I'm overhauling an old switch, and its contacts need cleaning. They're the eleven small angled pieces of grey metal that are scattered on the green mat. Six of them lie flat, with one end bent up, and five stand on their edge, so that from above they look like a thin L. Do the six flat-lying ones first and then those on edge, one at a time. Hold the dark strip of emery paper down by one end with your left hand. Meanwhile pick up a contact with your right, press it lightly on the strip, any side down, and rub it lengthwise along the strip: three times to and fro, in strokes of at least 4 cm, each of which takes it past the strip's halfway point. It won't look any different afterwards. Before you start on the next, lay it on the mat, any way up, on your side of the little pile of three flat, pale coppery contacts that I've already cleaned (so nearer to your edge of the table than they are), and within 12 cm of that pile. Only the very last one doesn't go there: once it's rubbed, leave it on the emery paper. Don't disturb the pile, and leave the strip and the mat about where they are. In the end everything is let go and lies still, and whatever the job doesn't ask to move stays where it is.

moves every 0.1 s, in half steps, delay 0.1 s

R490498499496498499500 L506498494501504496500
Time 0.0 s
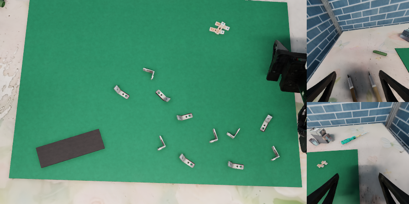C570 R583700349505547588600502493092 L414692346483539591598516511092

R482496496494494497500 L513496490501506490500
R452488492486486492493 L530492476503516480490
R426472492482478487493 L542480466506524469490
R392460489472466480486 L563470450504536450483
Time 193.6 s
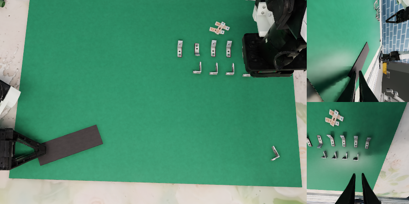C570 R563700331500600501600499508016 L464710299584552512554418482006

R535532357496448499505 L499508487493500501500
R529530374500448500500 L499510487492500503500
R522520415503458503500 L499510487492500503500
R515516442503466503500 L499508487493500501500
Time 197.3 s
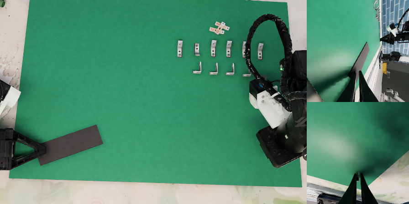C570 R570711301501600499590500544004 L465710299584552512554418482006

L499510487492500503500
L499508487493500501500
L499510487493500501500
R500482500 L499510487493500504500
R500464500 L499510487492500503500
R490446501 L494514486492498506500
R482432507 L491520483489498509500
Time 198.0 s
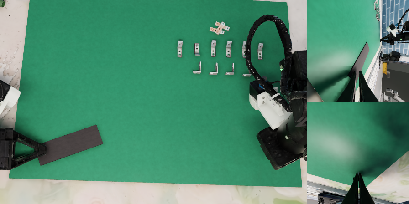C570 R570710300501600498590500544001 L465710299584552512554418482006

R455438509504504501500 L489528480486496511500
R432452503500506503500 L484536476485494516500
R398470500497512503500 L482540473482494518500
R378480506497518503500 L479546470480494520500
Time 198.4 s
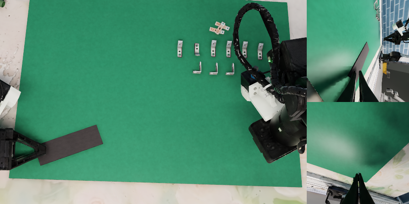C570 R563703302500600500589500546001 L465710299584552512554418482006

R352488511496524504500 L479546470480494520500
R337492513497530506500 L480544472482494518500
R326490519500534506500 L480544472482494518500
R320490522501536507500 L480544472483494520500
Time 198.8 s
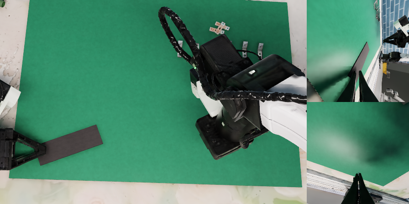C570 R540703302500600496590502544001 L465710299584552512554418482006

R319490523503536508500 L480544472482494518500
R318490522503534508500 L480544472482494518500
R330490518501532507500 L480544472482494518500
R343490513500528506500 L480544472483494520500
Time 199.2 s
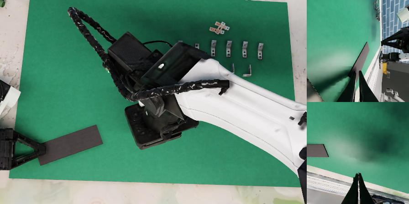C570 R511703305497600496594505534001 L464710299584552512554418482006

R378502506499524504500 L480544472483494520500
R402512502499522501500 L480544472483494520500
R435522497499516499500 L480544472483494520500
R452526497499512499500 L480544472483494520500
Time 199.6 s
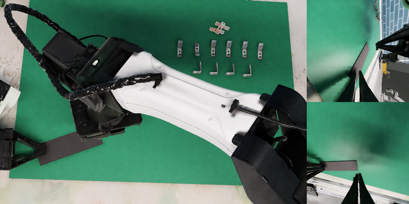C570 R491705307494600496596507526001 L464710299584552512554418482006

R470522496500508500500 L480544472482494518500
R477516500503506503500 L480544472482494518500
R479510502504504504500 L480544472480494520500
R482512501504504504500 L480544472483494520500
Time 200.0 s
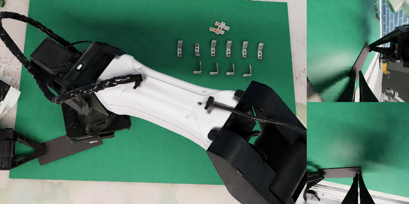C570 R488710307495600495597506522001 L464710299584552512554418482006

R486512497 L480544472483494520500
R490512496 L480544472482494518500
R491508494 L480544472482494518500
R491506494 L480544472482494518500
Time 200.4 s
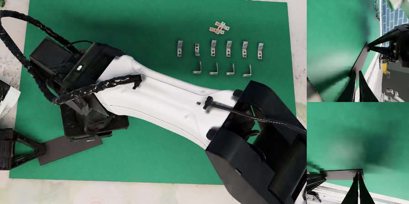C570 R487711308494600496597507521001 L464710299584552512554418482006

R493506493 L480544472483494520500
R493506493 L480544472482494521500
R494506494 L480544472482494518500
R494506494 L480544472483494520500
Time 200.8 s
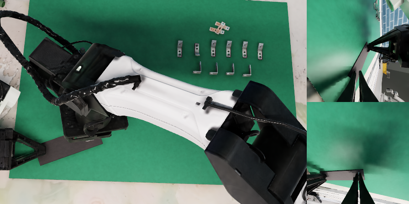C570 R487711308493600496598507521001 L464710299584552512554418482006

R494506494 L480544472482494521500
R465506482 L480544472482494518500
R435506469 L480544472482494518500
R406506458 L480544472482494518500
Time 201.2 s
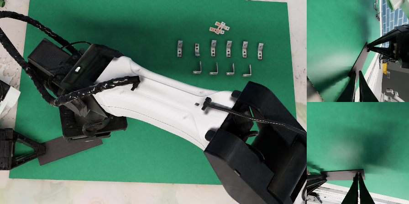C570 R485711307494600497598507520001 L464710299584553512554418482006

R395506452 L480544472482494518500
R418506461496500501500 L480544472483494520500
R445506471496502501500 L480544472483494520500
R474506483496504501500 L480544472483494520500
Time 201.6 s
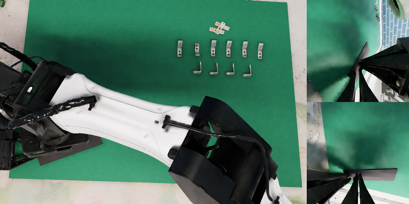C570 R470711301493600498597508523001 L464710299584552512554418483006

R486506489 L480544472482494518500
R534508508497502500500 L482544473482494518500
R578508527497500497500 L480544472480494520500
R610508539 L480544472482494521500
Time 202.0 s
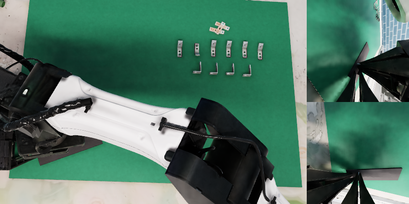C570 R470711301491600497597510521001 L464710299584552512554418483006

R632508549499500490500 L482544473483494520500
R612506546501500487500 L480544472483494520500
R589506535504498487500 L480544472482494518500
R520506506504496487500 L480544472480494520500
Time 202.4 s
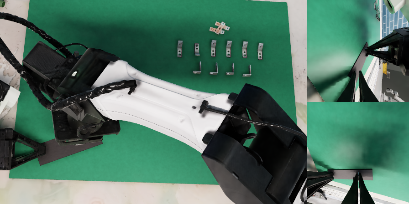C570 R483711306488599495597513519001 L464710299584553512554418483006

R470506482504496487500 L480544472482494518500
R433506468504498487500 L482544473482494518500
R402506454503498492500 L480544472482494518500
R412506455 L482544473483494520500
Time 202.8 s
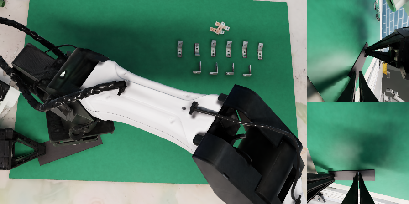C570 R479711305492600497597508521001 L464710299584552512554418483006

R438506466497502497500 L482544473483494520500
R474508483497504497500 L480544472483494520500
R490506493497506497500 L480544472480494520500
R538506513 L480544472480494520500
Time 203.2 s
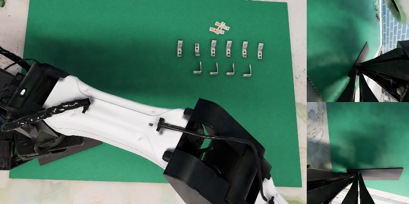C570 R469711300493600497597508522001 L464710299584553512554418483006

R582508531 L482544473482494518500
R612508541 L482544473482494518500
R633508550499500490500 L482544473482494518500
R611506548501498487500 L480544472482494518500
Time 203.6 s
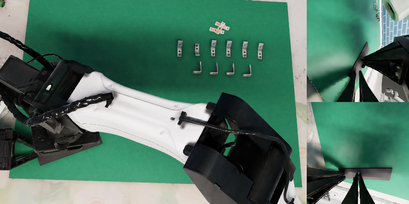C570 R477711303488599495597513520001 L464710299584552512554418483006

R586506535504496487500 L480544472482494521500
R520506506504496487500 L482544473482494521500
R470506482504498487500 L480544472483494520500
R433506468504500487500 L482544473483494520500
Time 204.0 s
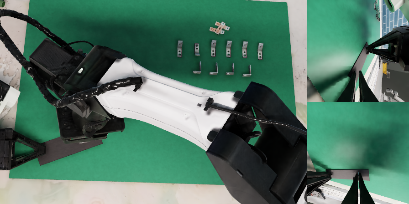C570 R484711307489599495597512520001 L464710299584552512554418483006

R402506454503500492500 L482544473483494520500
R412506455 L482544473480494520500
R438506466499502499500 L480544472480494520500
R474506483 L480544472480494520500
